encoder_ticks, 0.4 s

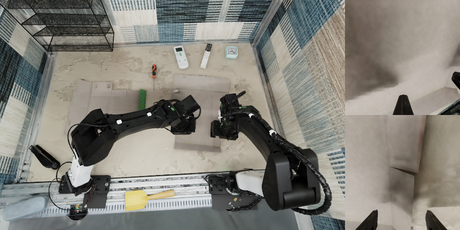R joints 9 80 42 -50 -5 14, 208 -258 28, 0 9 -100, -10 -99 -9, 58. L joints -58 123 90 -37 15 -55, 221 -128 34, -6 -42 -91, -8 -90 42, 0. Camera -11 -49 807, 37 0 -93, 1 -100 1
2154,2960,2529,1478,1993,2209,58,1390,3444,3077,1624,2221,1422,0

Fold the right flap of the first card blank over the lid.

2154,2960,2532,1477,1999,2212,58,1389,3439,3078,1629,2220,1423,0
